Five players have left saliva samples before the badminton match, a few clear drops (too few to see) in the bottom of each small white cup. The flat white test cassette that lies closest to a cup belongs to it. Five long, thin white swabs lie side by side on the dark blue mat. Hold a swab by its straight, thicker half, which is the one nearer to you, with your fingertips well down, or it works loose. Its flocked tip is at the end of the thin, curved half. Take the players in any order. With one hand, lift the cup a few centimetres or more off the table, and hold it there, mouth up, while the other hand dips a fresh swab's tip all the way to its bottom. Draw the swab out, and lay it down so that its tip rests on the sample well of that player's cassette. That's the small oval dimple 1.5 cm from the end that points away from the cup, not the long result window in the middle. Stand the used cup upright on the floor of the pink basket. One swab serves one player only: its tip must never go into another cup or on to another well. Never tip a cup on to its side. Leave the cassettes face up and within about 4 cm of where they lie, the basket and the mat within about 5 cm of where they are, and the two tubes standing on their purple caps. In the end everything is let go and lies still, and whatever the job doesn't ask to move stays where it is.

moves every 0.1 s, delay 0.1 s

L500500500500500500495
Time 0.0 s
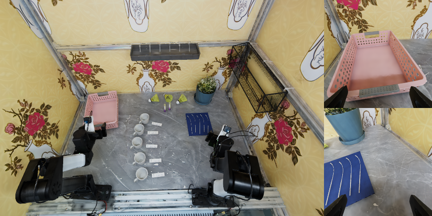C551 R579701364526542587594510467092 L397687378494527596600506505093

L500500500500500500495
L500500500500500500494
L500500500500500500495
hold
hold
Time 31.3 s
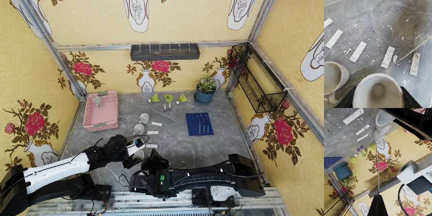C551 R485666326488534593415448508001 L466694330560574529544500410062

R485470496502498515500 L503491502502501498500
R486470496502498515500 L501496500
R487473496502499514500
R492479497501499511500
R495486498501500509500
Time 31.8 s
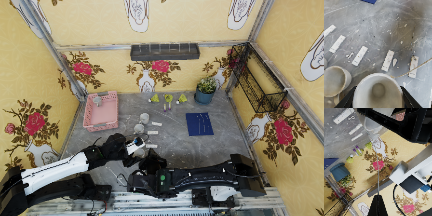C551 R483661325485531594418443505001 L467691331562572530543501410062

R495489499500500508500
R499497500500500504500
R500503500
R501505500
R502505501
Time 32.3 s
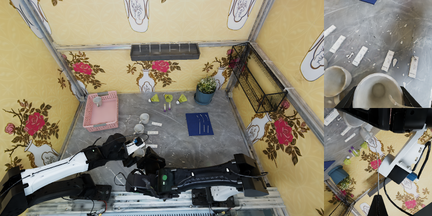C551 R481657325481529594423436505001 L467691331562572530543501410062

R502505500
R502505500
R502505500
R502505500
R502505500
R502504500
R501503500
R501502500
hold
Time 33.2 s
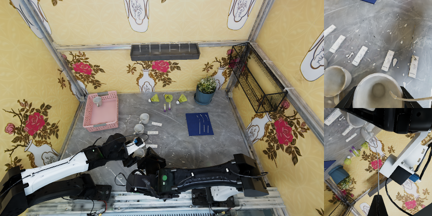C551 R482658325482529594423437505001 L467691331562572530543501410062

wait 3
R499500501
R498499502
R497501504500499502500
R495502505500499503500
R493510506499499504500
R491513506499500506500
R488521504499500505500
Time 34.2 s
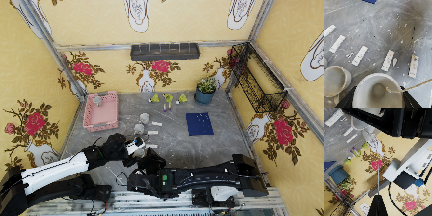C551 R482661326482529594423437505001 L467691331562572530543501410062

R486527503500499504500
R486531502
R487530502500499502500
R487523502499500502500
R488519501499500501500
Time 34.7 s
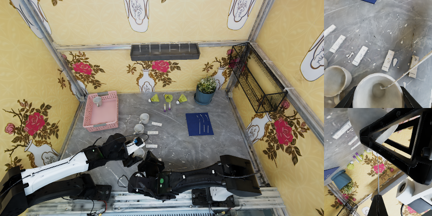C551 R479672326482529594422437504001 L467691331562572530543501410062

R492515501
R495512501499500501500
R496508501
R496505501
R496504501
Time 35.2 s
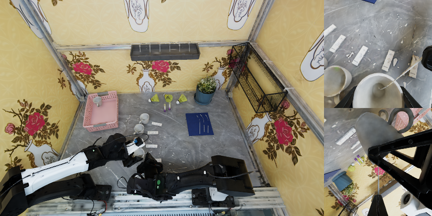C551 R478676326482529594422438505001 L467691331562572530543501410062

R497503501
R497503501
R497503501
R497503501
R498503501
